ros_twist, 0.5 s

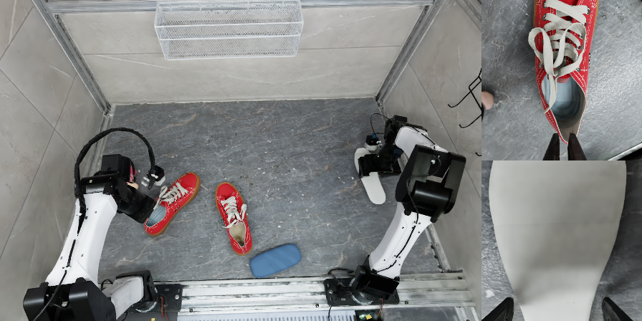R 369 -435 21, 1 1 -100, 1 -100 -1, 74. L 222 300 127, 20 -13 -97, -54 -84 0, 10. Camera -102 36 900, 53 -1 -85, -3 -100 -1

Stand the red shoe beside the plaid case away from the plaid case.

right_twist: {linear: {x: -0.001, y: 0.001, z: 0.004}, angular: {x: 0.01, y: 0.01, z: 0.01}}
right_gripper: {position: 0.075}
left_twist: {linear: {x: -0.001, y: 0.000, z: -0.001}, angular: {x: 0.00, y: -0.01, z: 0.00}}
left_gripper: {position: 0.010}
